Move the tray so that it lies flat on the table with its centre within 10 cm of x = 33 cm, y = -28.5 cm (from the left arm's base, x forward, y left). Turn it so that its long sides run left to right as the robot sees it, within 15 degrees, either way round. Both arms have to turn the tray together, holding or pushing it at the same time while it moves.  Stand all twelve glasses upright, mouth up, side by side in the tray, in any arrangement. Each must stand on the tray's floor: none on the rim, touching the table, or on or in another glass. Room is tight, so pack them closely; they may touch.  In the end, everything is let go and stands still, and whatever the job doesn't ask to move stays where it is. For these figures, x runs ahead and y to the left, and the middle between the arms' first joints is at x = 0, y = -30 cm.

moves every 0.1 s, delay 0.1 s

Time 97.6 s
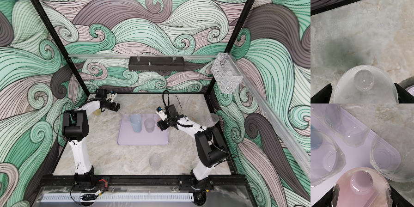C549 R512699373463581546577499564073 L416704417520582553594499466089

R503509493497501499500 L503500501
R502505496
R501502498499501500490
R501502499500501500504
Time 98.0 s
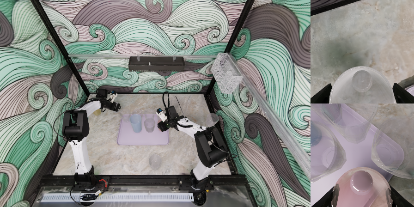C549 R512701372464582544577500563072 L417704417521582553594499465089

hold
hold
R500498501
R500498501
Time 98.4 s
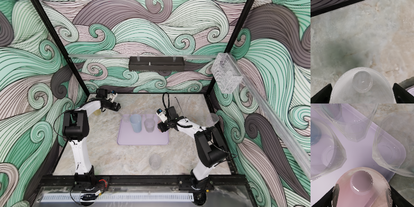C549 R512702371464582544578500563072 L417703418521582554594499465089

hold
hold
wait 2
R501499500500500500518 L500501499499500500476
R501499500500500500518 L500501499499500500476
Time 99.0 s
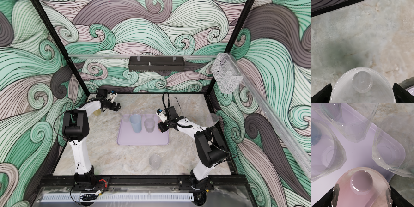C549 R512702371464582544578500563077 L417703418521582554594499465077

R501494499500500500512 L500501499499500500488
R502490498 L500500499499500500493
R504481496 L500497499499500500493
R506472494 L500494499499500500493
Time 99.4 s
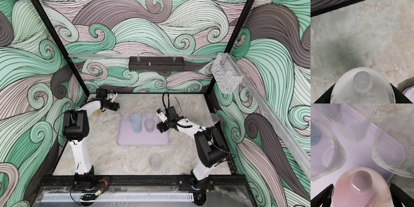C549 R512701371464582544578500563089 L417703418521582554594499465072

R514462493 L500487499
R521457494 L500480500500501500490
R519468494 L500481500
R527478494498501499500 L500479495501502500490
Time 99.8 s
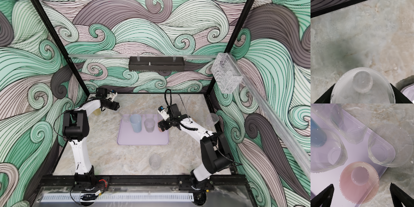C549 R517690371465580548579498561089 L417701418520582553594499465072

R533485493496502499500 L499477489500503500504
R539485494496504499500 L499471487501504500500
R542485496498506500500 L499465481502506500490
R541486498499507501500 L500460475504508499490
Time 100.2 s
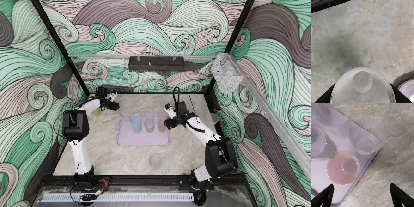C549 R529687370470582548584498555089 L416701415520585549593499464072

R541489499499507501500 L501460469505510499504
R528494497498504501500 L500470474503508498500
R527497496498505501500 L501478473503508498490
R530497497498506501500 L502483470502509498490
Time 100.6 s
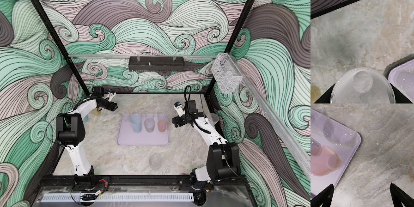C549 R540685372475582552589498546089 L416693409523583550591500458072

R539498498499509502500 L503485462502511498504
R531499497498507501500 L503479474504509498500
R529500496498507501500 L504479474504509498490
R530501496498508501500 L505483471504510498490
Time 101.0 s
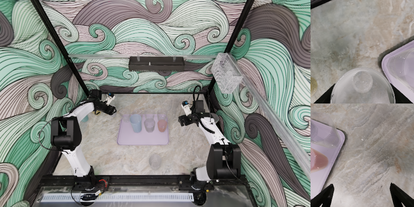C549 R552685373481582555594498535089 L416692400527584548588499453072

R538501497498511501500 L505488463503511498504
R530501497498508501500 L504488472503509498500
R530502498498508501500 L507486475504509498490
R532502499498509501500 L510488473504510498490
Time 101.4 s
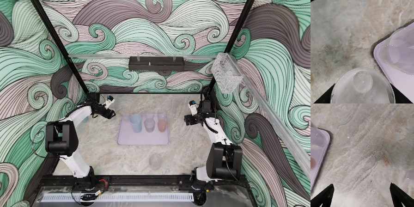C549 R563685373488582557597498524089 L417692392530584545585499447072

R541502501499512501500 L511491465503510498504
R532502502499510501500 L510488474504509498500
R531502504499509501500 L514487477505508497490
R535500507500511501500 L519489475504509497490
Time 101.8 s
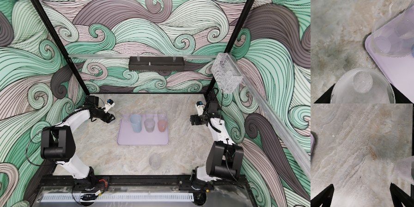C549 R573686372494582557599499513089 L418692384532584544582499442072

R544498509500513501500 L523493469503509497504
R536496509501511500500 L520490478504508497500
R535495509501510500500 L522490482504506497490
R537496508501510500500 L526491485504505497490
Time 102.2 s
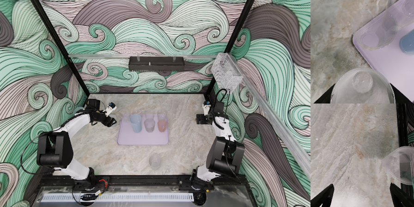C549 R584687373500582557600499501089 L423692377534584542578499438072

R544497509501512500500 L531494482503504497504
R537498507501510500500 L523493486503502498500
R531498506501508500500 L517492494504500498490
R527496506501506500500 L514493499504498499490
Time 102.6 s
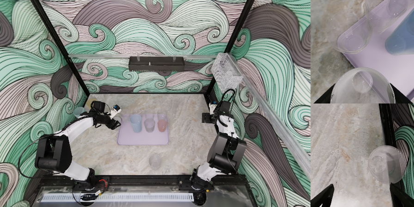C549 R595687374506582556600499490089 L431693373538583540575498434072

R528496507501506500500 L515494500503498499504
R527496506501506500500 L514495500503499499500
R521497505500504500500 L510495500503499499490
R515498504 L506496500
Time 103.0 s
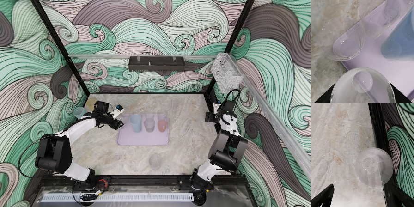C549 R602687376509582556599499485089 L436693373538583541575498434072

R513498504500502500500 L505497500502499499504
R513499503 L505498500
R514499503500503500500 L506498499501499500490
R516498503 L507499500
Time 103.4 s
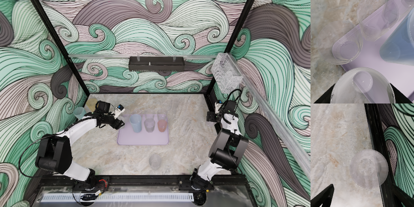C549 R604687376510582556599499483089 L438692373537583542576499435072

R515498503 L507499500501500500504
R514497504 L505498501
R510497503 L503497502502500499490
R507498503 L502496502
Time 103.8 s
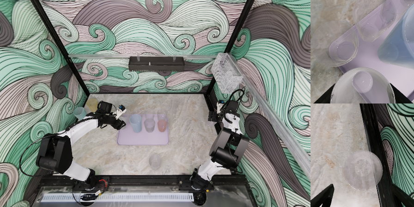C549 R607687376511582556598499481089 L439693373537583542576499435072

R506498502 L501496502502500499504
R506498502 L501496501
R506498502 L501497501502500499490
R504499502 L501497501
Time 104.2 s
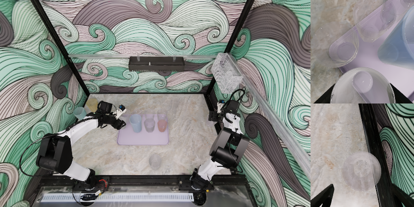C549 R608687377512582556598499480089 L440693373537583542576499435072

L501497501502500499504
R498501499 L500498499
R498501499 L500499498500500500490
R498501499 L500499497
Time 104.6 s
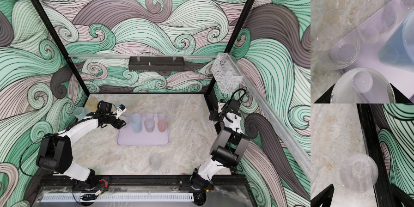C549 R609687377512582556598499481089 L440692374537582543576499435072

R498500499 L500498498500500500504
L500498498
L500499498500500500490
hold
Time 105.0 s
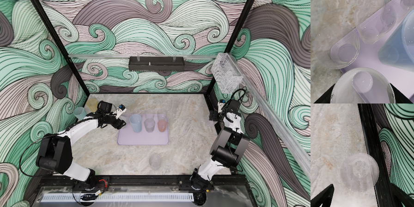C549 R608687377511582556598499481089 L440692374538582544576499435072

L500500499500500500504
hold
L500500499500500500490
R497510500500500500508 L502503499
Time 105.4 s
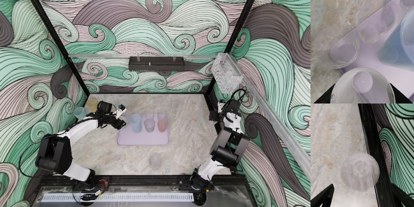C549 R608687377511582556598499481089 L440692373538582544576499435072

R493520499500500500508 L504506500499500500504
R493530502 L506511501
R493535503 L506513503500500500490
R497530507 L505516503
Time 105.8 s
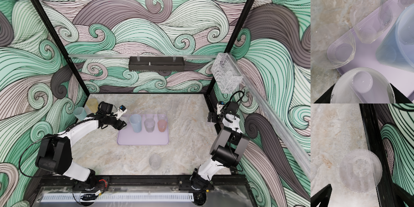C549 R607693376510583555598500481096 L442693372538582543576499435072

R497521508 L503515504500499501504
R499514511 L502516505
R501510513 L502515506500499501490
R501510513 L501516505
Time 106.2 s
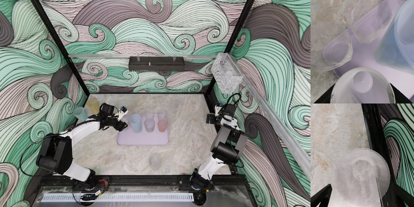C549 R607698378510583555598500482096 L443696372538582543576499435072

R502508512 L501515505500499500504
R503502514502502498500 L501514505
R504499515503502498500 L501514505500500500490
R504498515503502498500 L501514505
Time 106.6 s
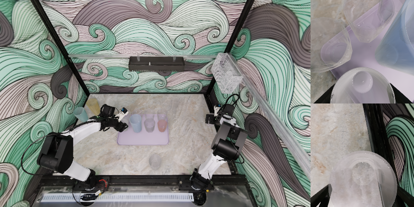C549 R608701380509583555598501482096 L443698372538581544576499435072

R504499512502502498500 L500513504499500501504
R503500509 L500511504
R501499507 L500509504499500501490
R500499506 L500508504
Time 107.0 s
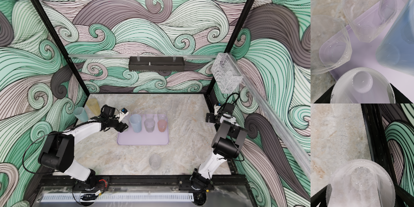C549 R609701382509583555598501482096 L443700372538582543576499435072

R500499505 L500508503499500501504
R501499505 L500507503
R501500504 L500506503500500500490
R502500503 L500502503
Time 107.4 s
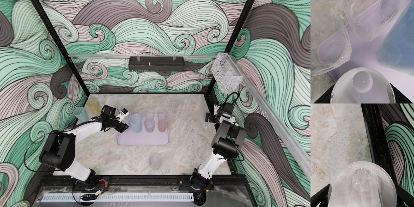C549 R608701383510582556598500481096 L443702372538582542576498435072

R501501501 L500500502501500500504
hold
L500501500500500500490
hold
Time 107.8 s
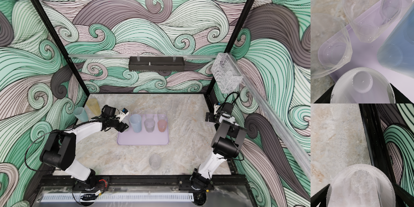C549 R609701384512582556598499480096 L443701373538582543576499435072

L500501499500500500504
hold
L499501499499500500490
hold
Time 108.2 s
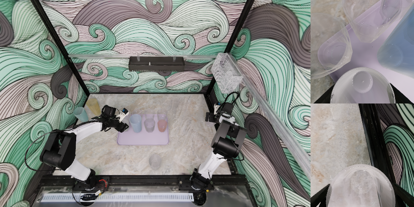C549 R609701384512582556598499480096 L443701373538582543576499435072

L500500500500500500504
hold
R499501499500500500479 L500500500500500500517
R499501499500499500479 L500500500500500500517
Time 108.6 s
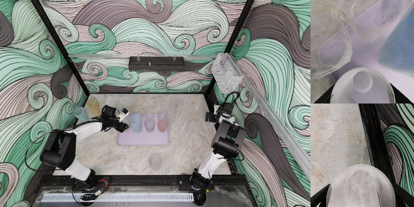C549 R609701384512582556598499480087 L443701373538582543576499435077

R499500499499500500488 L499496499500500500512
R500500499500500500492 L498493498
R500496499500500500492 L497484496
R500491499500500500492 L495476494
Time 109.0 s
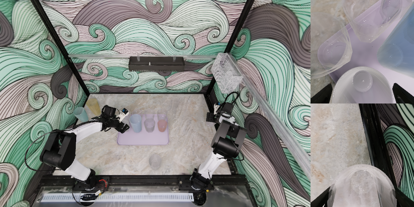C549 R609701384512582556598499480083 L443702373538582543576499435088

R498482498 L491464494
R495472496 L486455496
R485466491 L475456499502500500500
R477461487 L468463498500500500500
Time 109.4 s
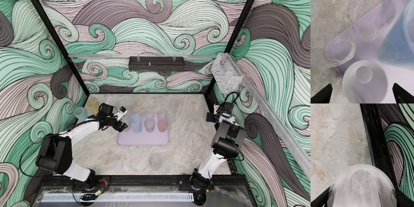C549 R607699382511583554598500481083 L438692373536582545577500436088

R478462489 L472473496
R472473483501499500490 L472480495498499499500
R467486478499497501490 L473482496499498498500
R462492474498495501490 L469480499500496498500
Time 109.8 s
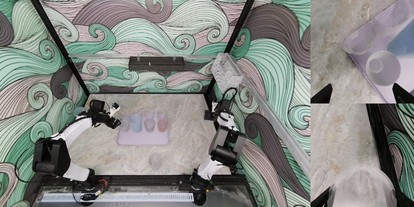C549 R598691380510582557599499484083 L427688373533583544580500440088

R459491475499492501490 L468479503502494498500
R460488477501491500490 L469480505502494498500
R460489478501489500490 L469482505502493498500
R471491483501491500490 L480484503502496498500
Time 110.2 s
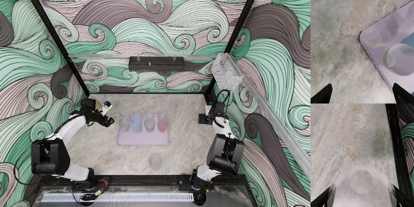C549 R585690373504583556600500493083 L415686376528583548586500449088

R470493484501490500490 L480486503502495498500
R467494482501487500490 L477489504501494498500
R458495479501484501490 L470488507501491498500
R467493484501487501490 L477489506501493498500
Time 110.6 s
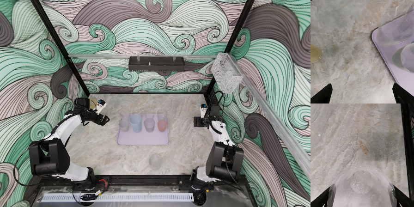C549 R575689368499583556600499504083 L406683377524583551590501457088

R467493484501486501490 L478492506500493498500
R465495483501485501490 L475494506499491498500
R457497478501483501490 L467493508500489498500
R467496482501486501490 L475494506500491498500
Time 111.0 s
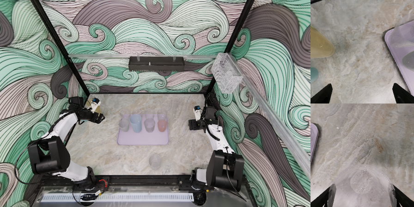C549 R564689363491582556598499517083 L397683379519582553594501465088

R467496483501487502490 L475494506500491498500
R466496482500487501490 L473494508500490499500
R458497478500484501490 L466493510500487499500
R467496482500488501490 L472493507500489499500
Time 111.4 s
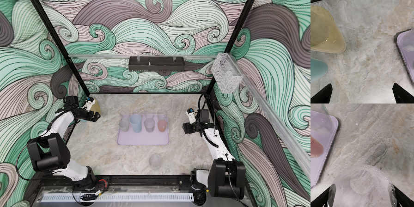C549 R553689359483582554595499531083 L388683381515582555597500475088

R470497483500490501490 L472494507500489499500
R467498483500490501490 L470494508500489500500
R460499479500489501490 L463494509500487500500
R472498484500493501490 L471495506500490500500
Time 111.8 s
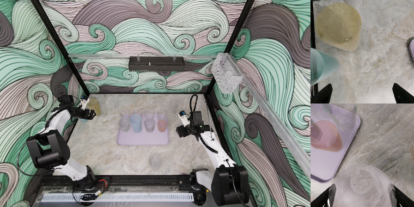C549 R540688354475582552589499545083 L379682384509582556599499485088

R475498488500498501490 L471494506500490500500
R472498491500500501490 L469494508501490500500
R465499491 L463494510501489500500
R473497495 L470495506500491500500
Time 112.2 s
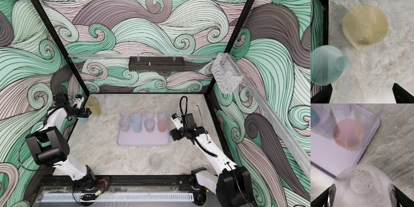C549 R529689349471583548586500552083 L370682386503582557600499495088

R480497502501505501490 L475495506500492500500
R482497507502506501490 L479494505500494500500
R481496509502505500490 L479494505500494500500
R480492510504504501490 L480496503500494500500
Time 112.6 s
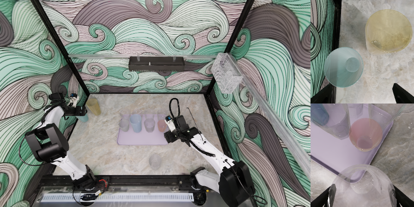C549 R522692347472584546586501552083 L363682388500582557600500501088

R484487512505504502490 L484497501500495499500
R490484513506504503490 L489496500500496499500
R491484513506504503490 L490495501500497500500
R490485513505503503490 L491495502500497500500
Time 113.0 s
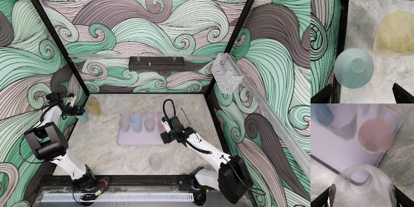C549 R518692347473584546586500550083 L359682389498582557600500504088

R488486512505503502490 L490495502500497500500
R487486512505502502490 L489496501499497499500
R488486511505502502490 L488496500499496499500
R490486512505502502490 L490496500499497499500
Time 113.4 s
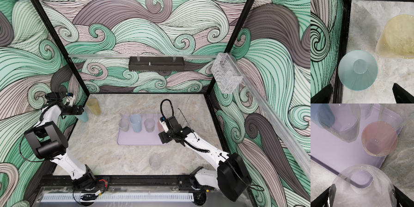C549 R515692347473585546586500550083 L357682390497582557600500506088

R493485511505503503490 L494497499
R495485511505503503490 L496497499
R496485511505502502490 L497497499
R496485511505502502490 L497496499
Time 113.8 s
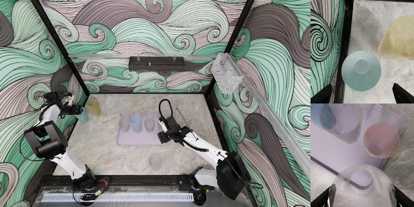C549 R514692347473585546587501550083 L356682390497582557600499506088

R496485510505501502490 L497496499
R497488508504501502490 L497497499
R499493505503501501490 L498499499
R500497502
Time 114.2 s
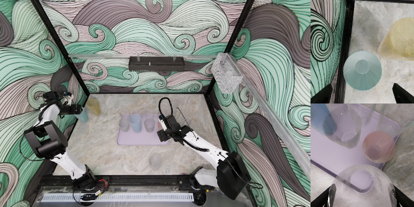C549 R514689350472582549587500549083 L355681389497582557600499507088

R500498501
hold
hold
hold
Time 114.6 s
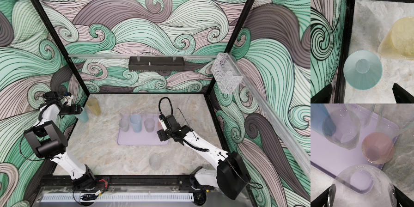C549 R514689350473582550588500548083 L355681389497583556600499508088

R498502500 L501509500501500501507
R497505500 L503519499501500501507
R496511499 L504529502
R497517499 L506530505
R499522498 L503524510503501501500
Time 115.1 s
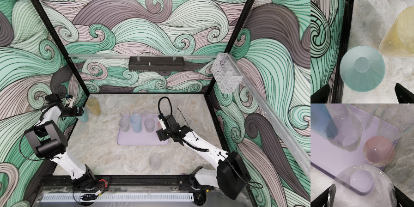C549 R512688351471580552587500549083 L356688388496584555600498509095

R502524496497500498490 L503518510503502501500
R503522496497500498490 L503513512502502501500
R502520496 L503509513
R502520496 L503507514
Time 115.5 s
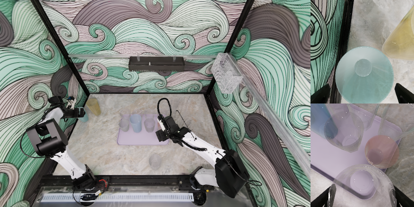C549 R511691351471580552587500549083 L355693390496583555600499509095

R503521495497500498490 L502504515
R504521495497500498490 L501500515503501502500
R504520495497500498490 L500498515503500502500
R504521495497500498490 L500498514503500501500
